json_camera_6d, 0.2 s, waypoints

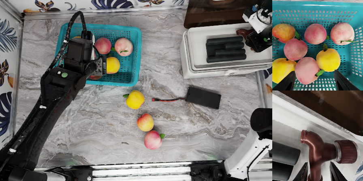R 437 -189 650, 9 -13 99, 84 -53 -14, 38. L -162 -116 679, 6 -38 92, 100 6 -4, 72. Camera 787, -2 -18 -98
{"right": {"position": [0.437, -0.189, 0.650], "rotation": [-0.538, -0.840, -0.067, 0.839, -0.525, -0.143], "gripper": 0.038}, "left": {"position": [-0.162, -0.116, 0.679], "rotation": [0.043, -0.924, -0.381, 0.997, 0.063, -0.040], "gripper": 0.072}}

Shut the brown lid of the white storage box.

{"right": {"position": [0.438, -0.190, 0.641], "rotation": [-0.539, -0.838, -0.084, 0.837, -0.522, -0.165], "gripper": 0.038}, "left": {"position": [-0.142, -0.078, 0.664], "rotation": [0.042, -0.942, -0.333, 0.998, 0.058, -0.036], "gripper": 0.071}}
